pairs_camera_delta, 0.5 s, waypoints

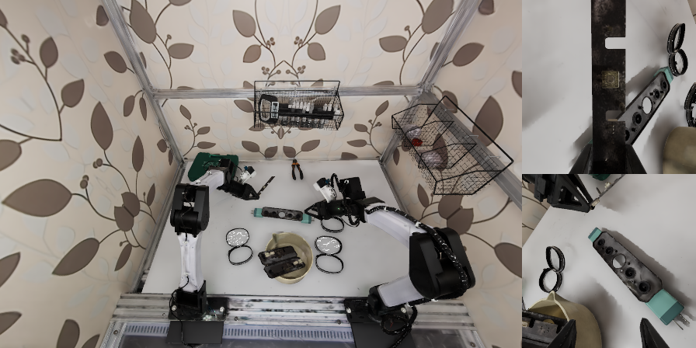R 198 142 859, -72 18 67, 66 -10 74, 49. L -27 103 987, 78 39 49, 53 1 -85, 24. Camera 887, -4 -66 -75

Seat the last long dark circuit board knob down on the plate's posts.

R: position x=-21 y=-32 z=+1 rotation rx=-11.6 ry=-11.9 rz=+20.9 grip=+1 | L: position x=+45 y=-11 z=-69 rotation rx=-8.6 ry=+8.0 rz=-22.6 grip=-5
